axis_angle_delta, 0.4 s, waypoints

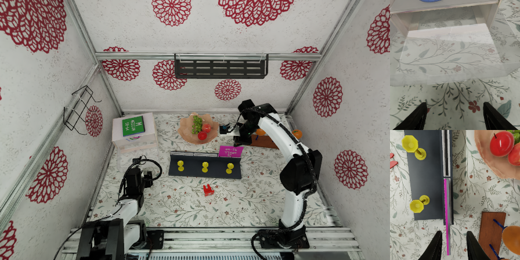R 388 -130 180, 9 26 -96, 99 -8 8, 30. L 283 343 50, 78 16 -60, 16 -99 -5, 69. Camera -115 75 894, 63 -1 -78, 0 -100 0

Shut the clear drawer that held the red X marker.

right position: -1.1 0.3 -0.5; rotation: -0.35 0.84 0.42 2.4; gripper: 2.9
left position: 3.1 1.9 0.7; rotation: -0.18 -0.97 0.19 7.0; gripper: 7.4
